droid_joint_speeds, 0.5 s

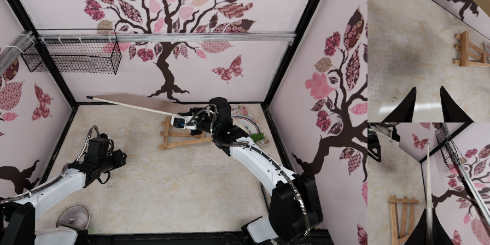R joints 22 84 65 0 -28 -65, 390 -59 297, 60 75 -29, 59 -16 79, 8. L joints -16 75 36 -10 2 -33, 326 208 101, 63 -20 -75, 14 -92 37, 44. Camera -126 -52 873, 64 -2 -77, -3 -100 1

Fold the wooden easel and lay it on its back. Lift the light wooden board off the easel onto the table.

[0.10, 0.39, -0.03, 0.52, -0.05, 0.02, 1.00, 0.35, -0.17, -0.10, -0.03, 0.01, 0.00, 0.53]
